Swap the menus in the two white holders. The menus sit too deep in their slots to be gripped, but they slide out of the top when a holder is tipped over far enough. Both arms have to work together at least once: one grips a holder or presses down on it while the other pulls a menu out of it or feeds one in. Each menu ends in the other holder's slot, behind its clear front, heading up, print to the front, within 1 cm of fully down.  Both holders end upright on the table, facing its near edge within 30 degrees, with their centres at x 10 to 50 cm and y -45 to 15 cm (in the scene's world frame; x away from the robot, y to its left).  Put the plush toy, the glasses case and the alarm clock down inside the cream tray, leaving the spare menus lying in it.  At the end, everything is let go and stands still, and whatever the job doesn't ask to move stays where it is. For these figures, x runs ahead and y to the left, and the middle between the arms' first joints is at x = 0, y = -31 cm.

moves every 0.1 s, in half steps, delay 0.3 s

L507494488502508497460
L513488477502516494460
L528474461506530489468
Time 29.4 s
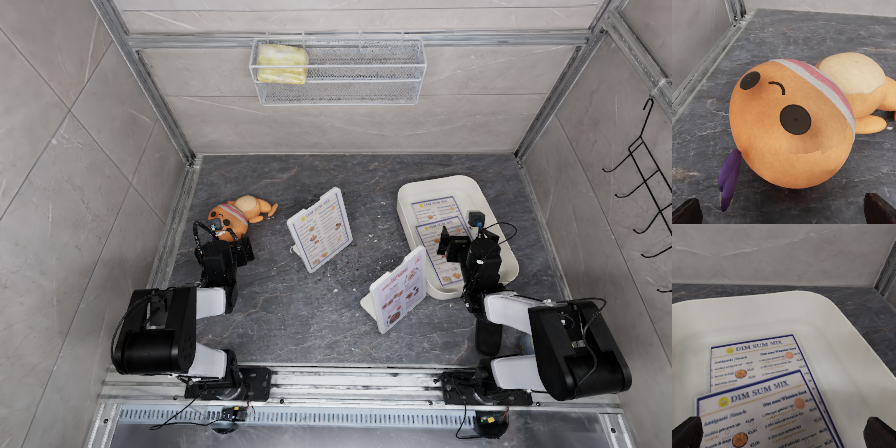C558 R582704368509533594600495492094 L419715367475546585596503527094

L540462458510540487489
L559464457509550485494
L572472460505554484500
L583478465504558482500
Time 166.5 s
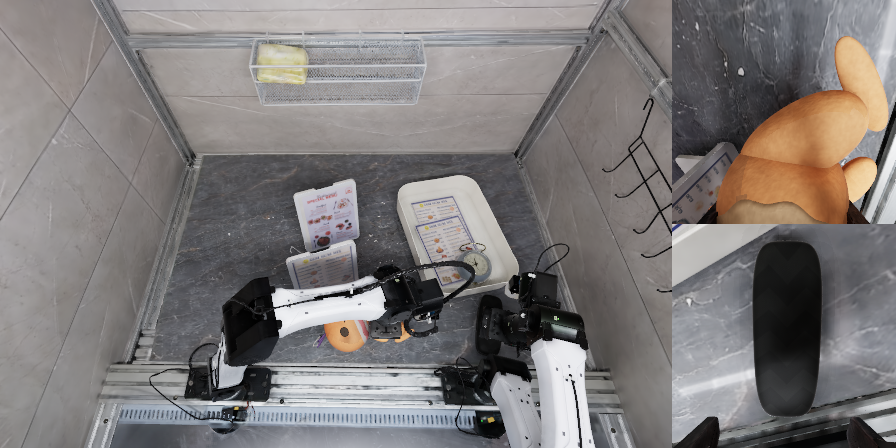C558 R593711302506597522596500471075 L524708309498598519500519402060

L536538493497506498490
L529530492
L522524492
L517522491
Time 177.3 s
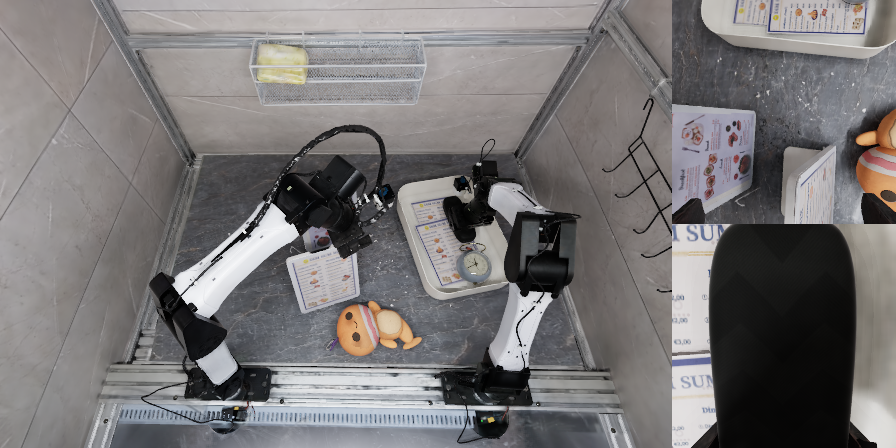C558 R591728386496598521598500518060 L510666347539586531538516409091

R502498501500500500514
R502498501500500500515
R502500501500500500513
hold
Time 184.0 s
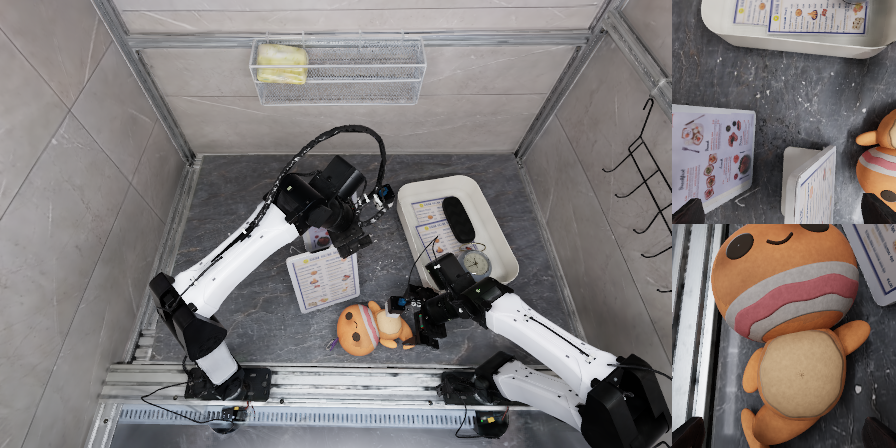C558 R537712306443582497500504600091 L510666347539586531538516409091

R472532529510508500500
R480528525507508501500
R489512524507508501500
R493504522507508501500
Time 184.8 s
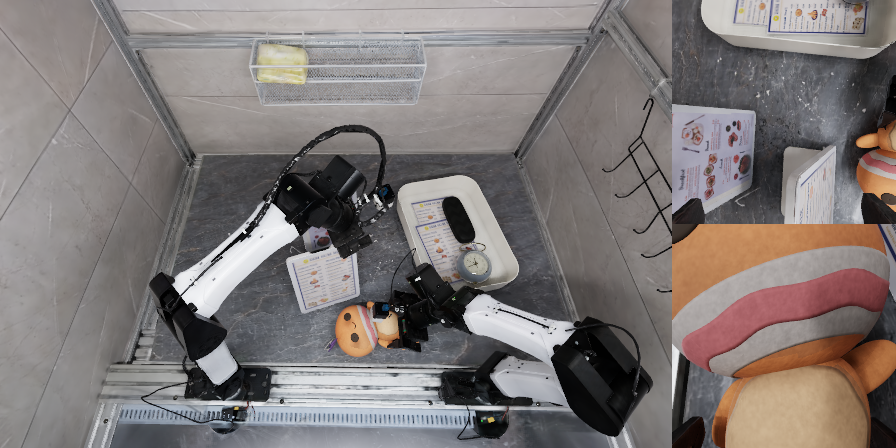C558 R529724307442581497501504600092 L510666347539586531538516409091

R503504510502506497460
R502504507502504497460
R502504504501502498460
R502504504501502498460
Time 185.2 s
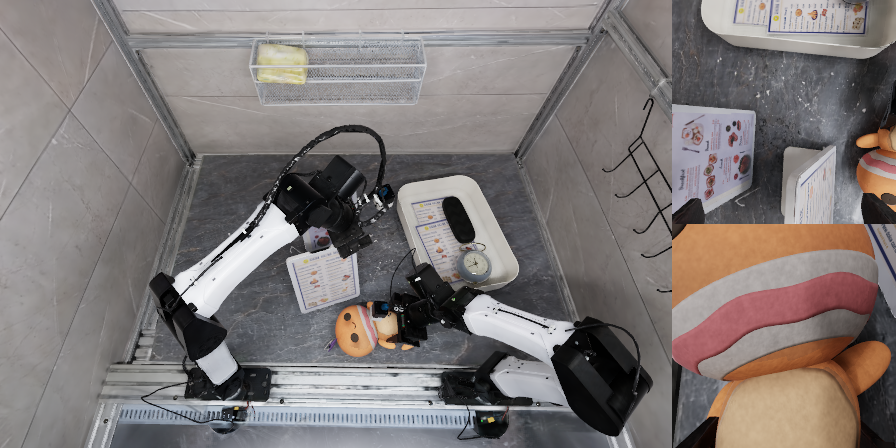C558 R529724308442581500502502600067 L510666347539586531538516409091

R503502502500500497460
R506478502500502497490
R510454503500504500490
R538418517502516501490
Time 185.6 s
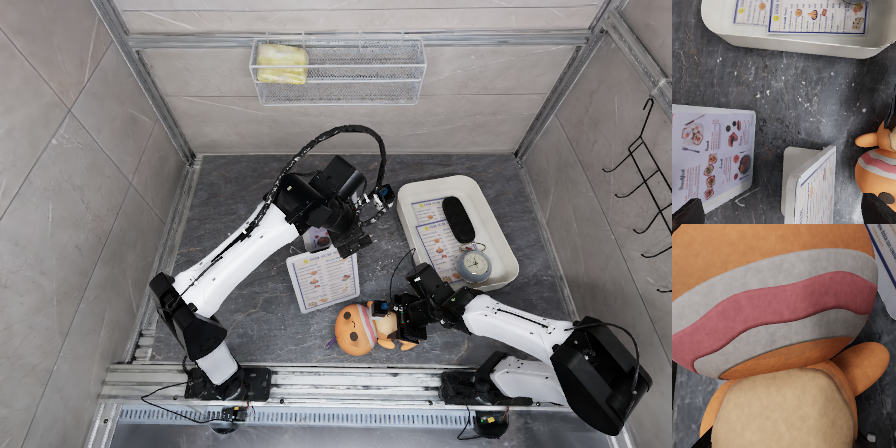C558 R529724309442582501503501600060 L510666347539586531538516409091

R560392527501528506490
R581386540501538508490
R590400534497540508490
R583426524492536507490
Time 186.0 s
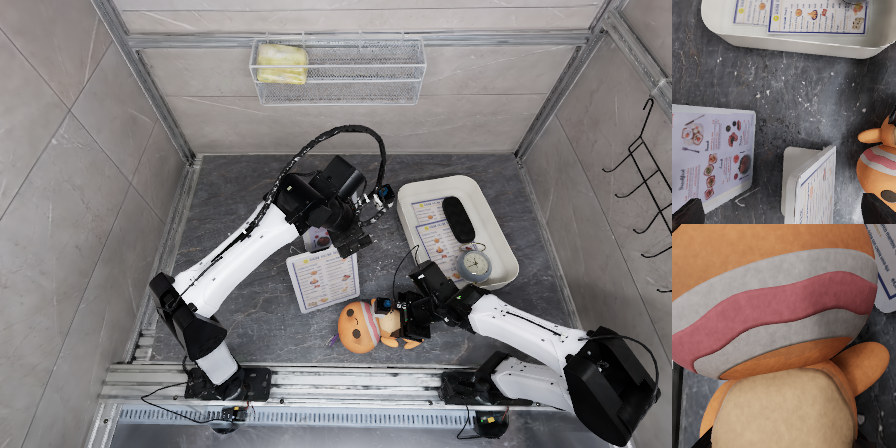C558 R532719310443582504508500600060 L510666347539586531538516409091

R571440517491532508490
R547448511494522511490
R544448522499522512490
R544446534502526514490
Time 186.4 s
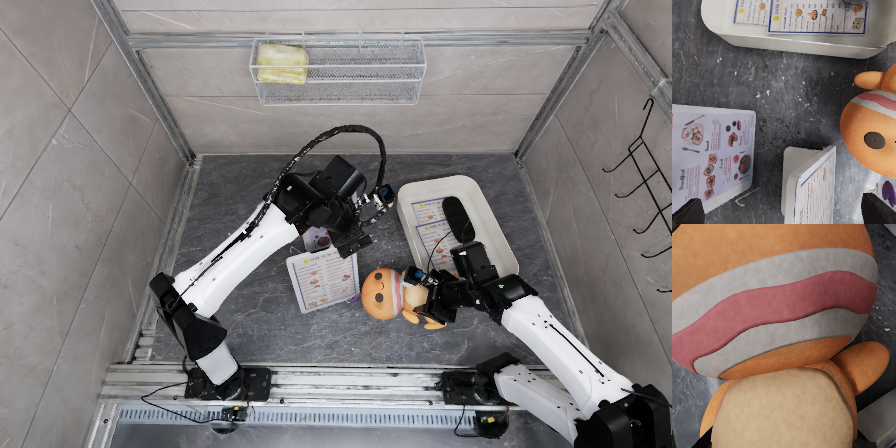C558 R547705320446581522536499593060 L510666347539586531538516409091

R533450533505522514490
R531456542505524514490
R531460552503528512490
R523464546503524512490
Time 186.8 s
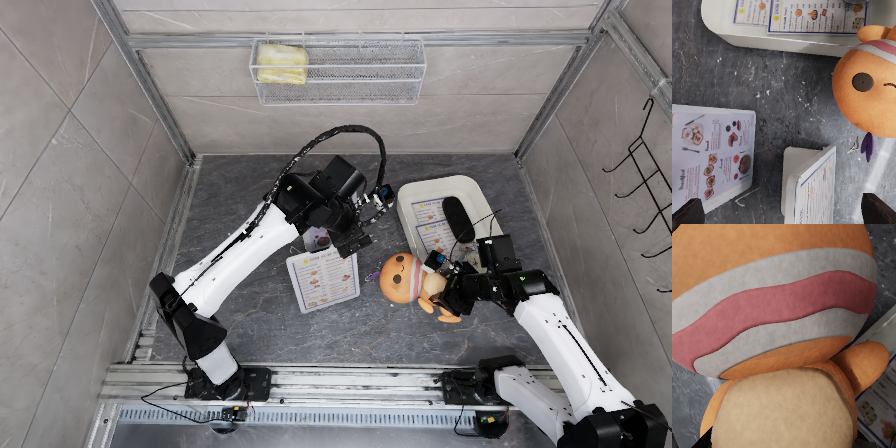C558 R558701325451582530553501585060 L510666347539586531538516409091

R523464558507530511490
R526466571508536509490
R524468564509530507490
R527472576512536504490
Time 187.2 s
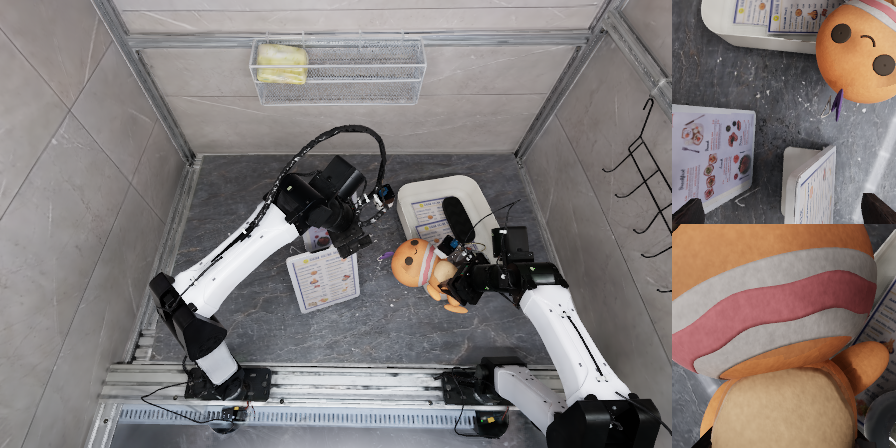C558 R563699331454581535565504576060 L510666347539586531538516409091

R528474585510542503490
R530480602512550501490
R530482612512554501490
R524488612513554500490
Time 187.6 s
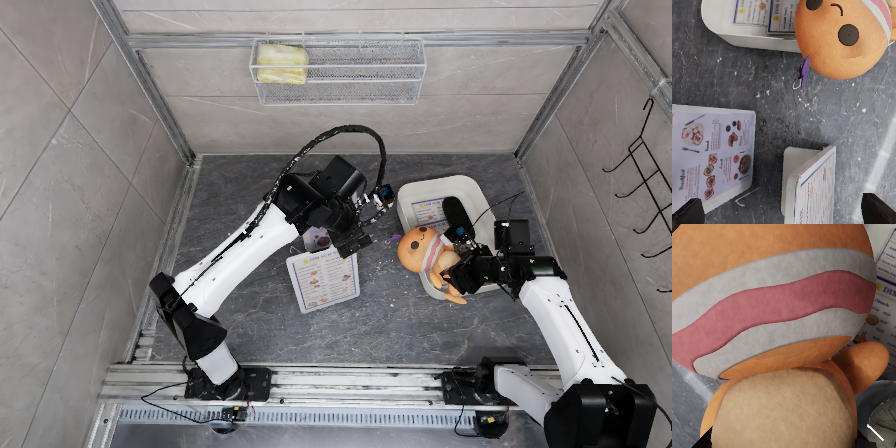C558 R566699337459582540575505566060 L510666347539586531538516409091

R520492614513554500490
R513482591516540499490
R508490587516540499490
R502498588516542499490
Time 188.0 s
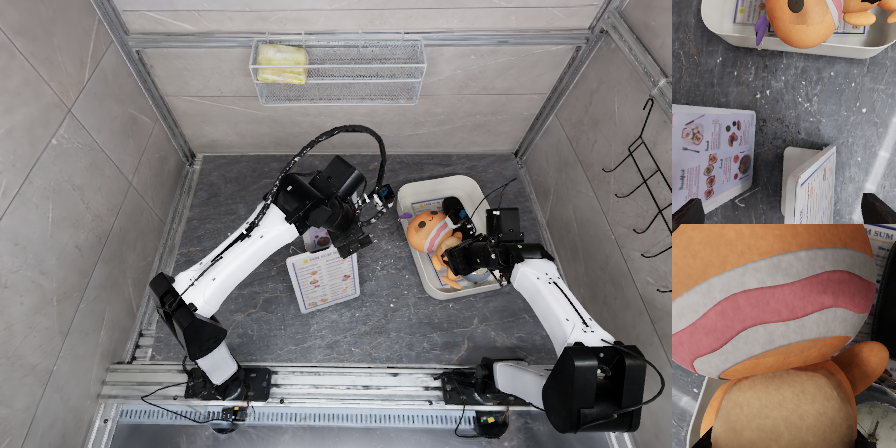C558 R571704351474584547590504542060 L510666347539586531538516409091

R499498583514536501490
R492508572514532501490
R488508564517528501490
R482508559517524501490
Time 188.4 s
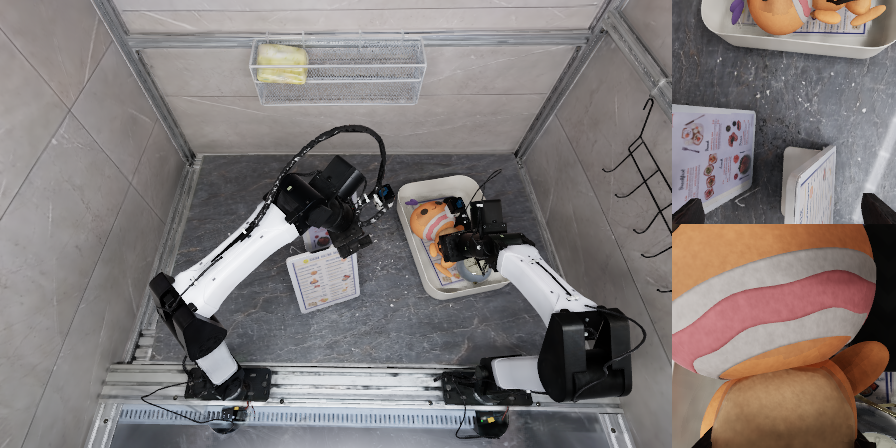C558 R572708359485585550596502526060 L510666347539586531538516409091

R482510552516520502490
R488504544514516501490
R495500536514512501490
R496500528513506503490
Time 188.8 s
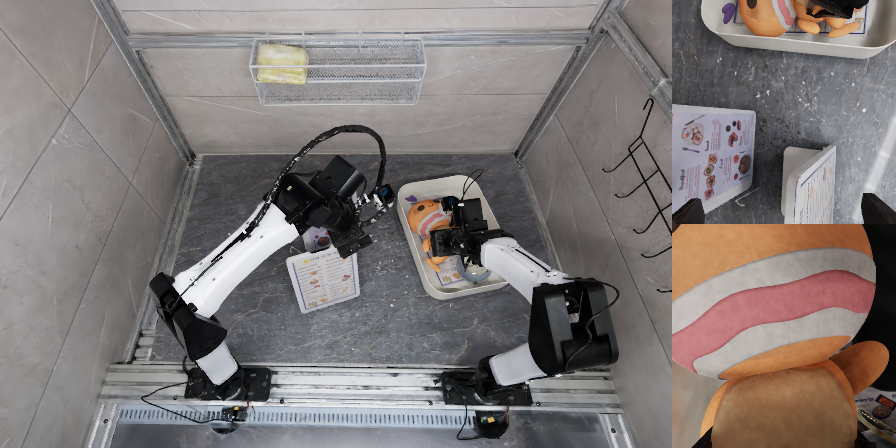C558 R570716366494586551599500512060 L510666347539586531538516409091

R497502523512504501490
R496504518510502503490
R496506518509500502490
R494504518509500502490
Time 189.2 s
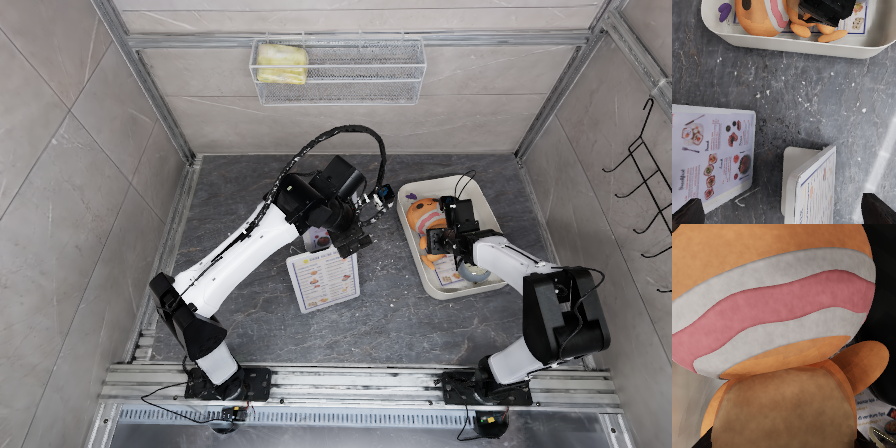C558 R569719368497585553600499507060 L510666347539586531538516409091

R494504518509500502490
R495498516509500502490
R495496514509498502490
R496494512506498502490
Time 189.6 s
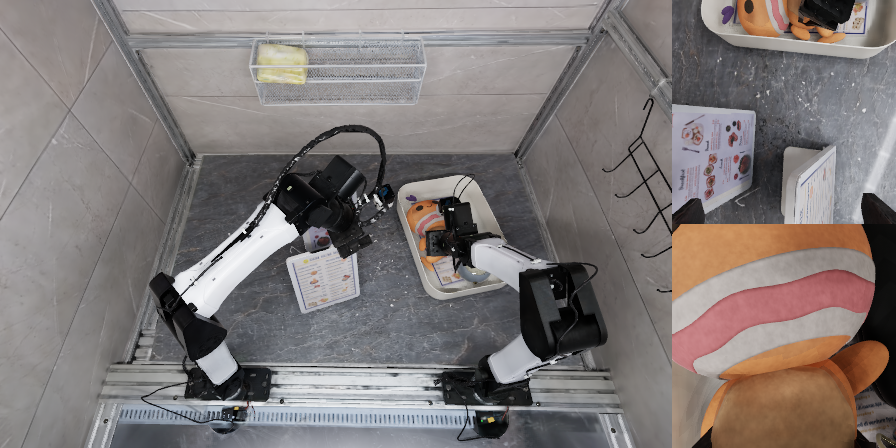C558 R570722369498584553600499506060 L510666347539586531538516409091

R496492512
R496492512
R496492512
R497492510
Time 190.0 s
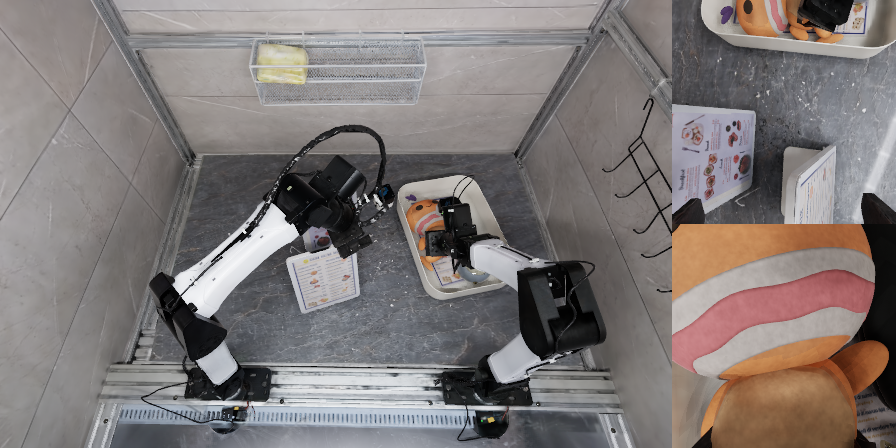C558 R569722369497584555600499506060 L510666347539586531538516409091

R495492509
R497492508
R498494506
R498494506
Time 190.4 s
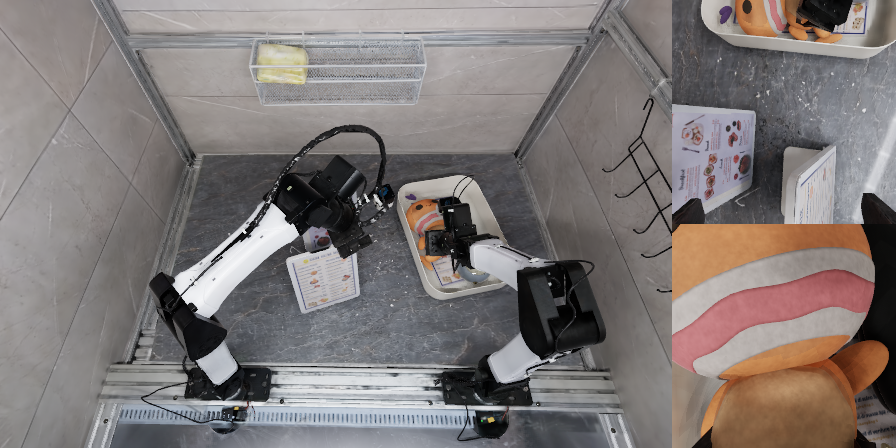C558 R569722370497583555600500506060 L510666347539586531538516409091

R499496504
R499496504
R499496504
R500496503
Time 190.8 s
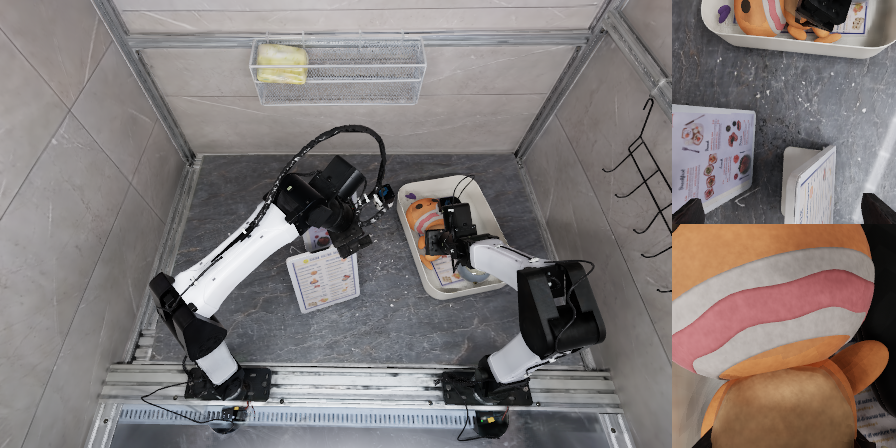C558 R569722370497583556600500506060 L510666347539586531538516409091

R500496503
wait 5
R500500500500500500521
R500500500500500500521
R500500500500500500519
hold
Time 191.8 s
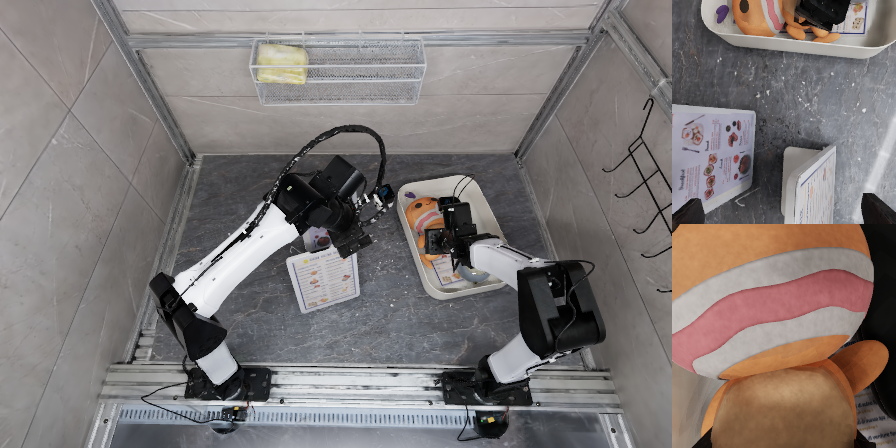C558 R569722371497583556600500506060 L510666347539586531538516409091

R501504496
R501504496
R501484486
R501464476
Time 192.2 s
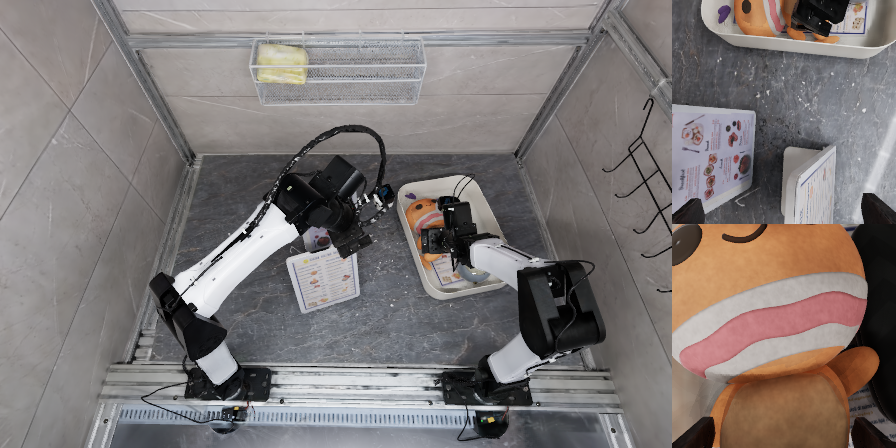C558 R569721371497582557600500506080 L510666347539586531538516409091

R505428458
R506396446
R504378450
R503380454
R501412460490500497500
R502440458485500496500
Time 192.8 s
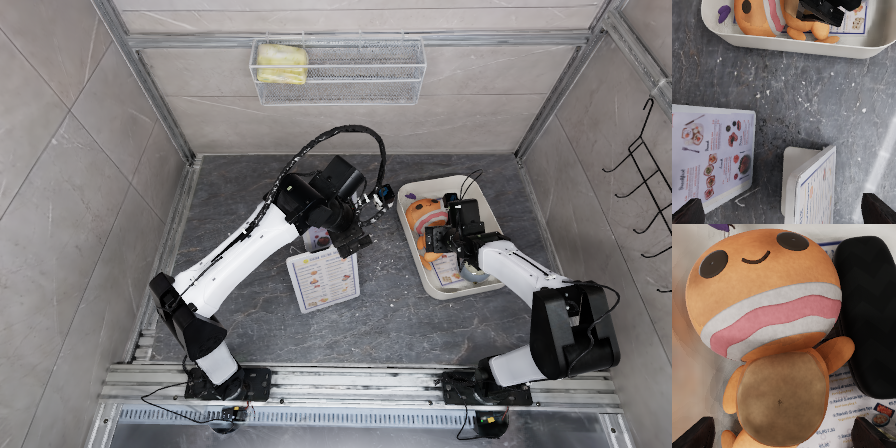C558 R570709368496581559600500506080 L510666347539586531538516409091

R502478461485502496500
R503496467487502497500
R502504474491502498500
R502500481
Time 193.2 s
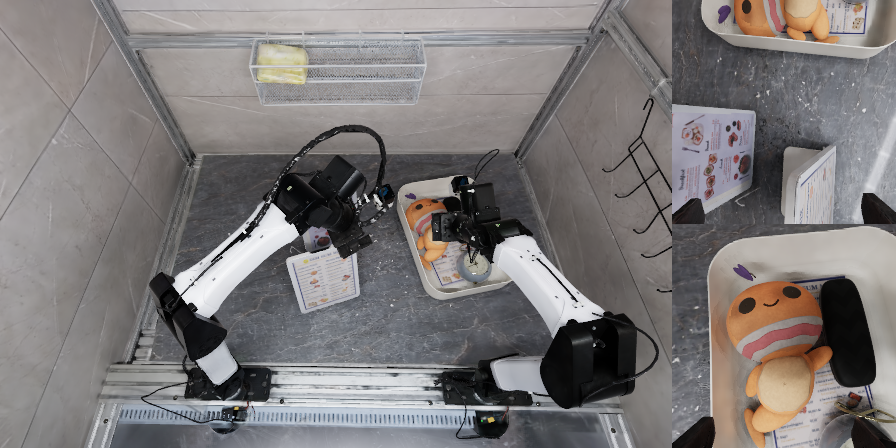C558 R569693366495580560600501507080 L510666347539586531538516409091

R501494486
R500494487
R500494490
R502496494
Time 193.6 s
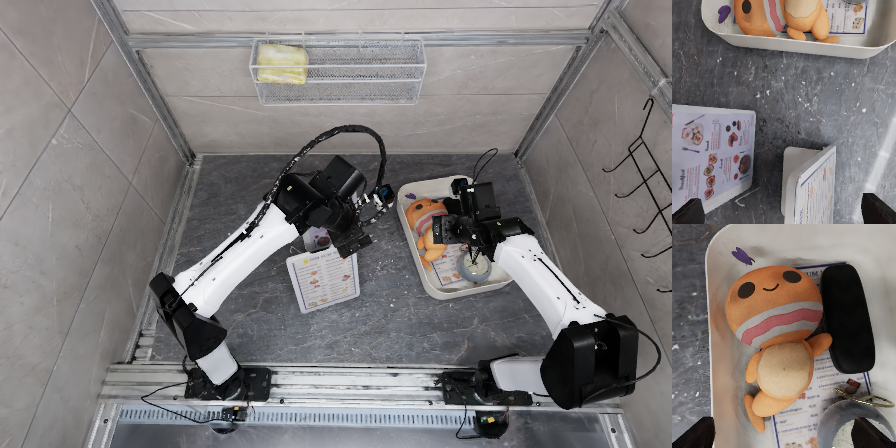C558 R569693363496582557600500507080 L510666347539586531538516409091

hold
hold
hold
hold
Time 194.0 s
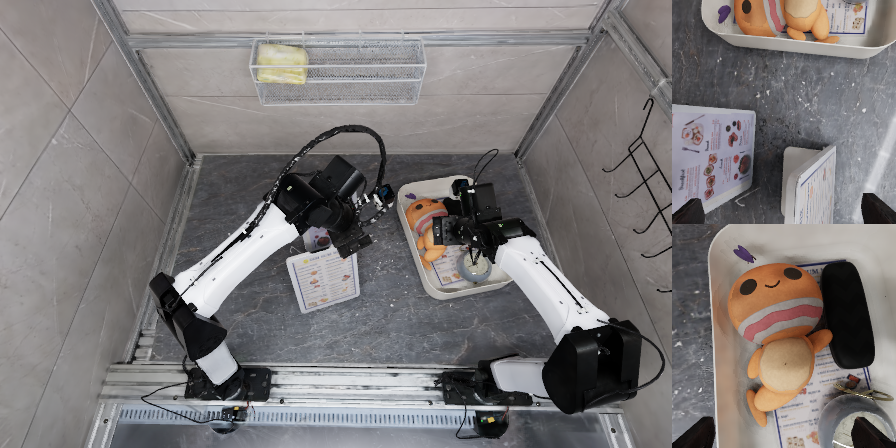C558 R569692362496582557600501506080 L510666347539586531538516409091

hold
hold
hold
hold
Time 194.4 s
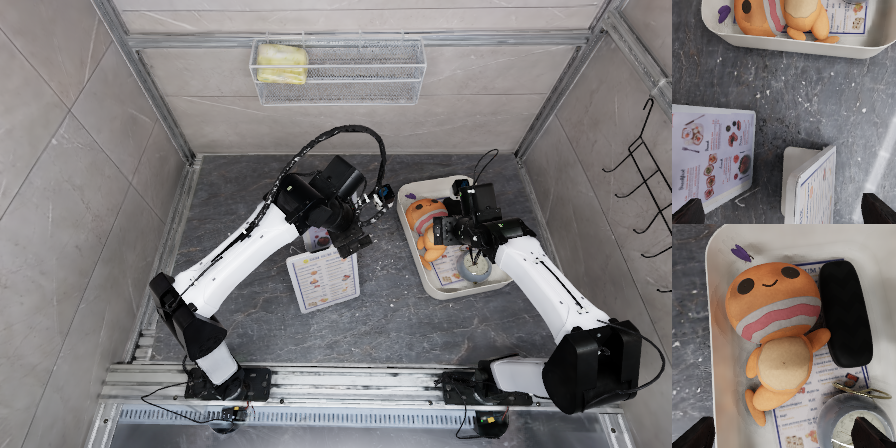C558 R569692362497582557600500506080 L510666347539586531538516409091

hold
hold
hold
hold
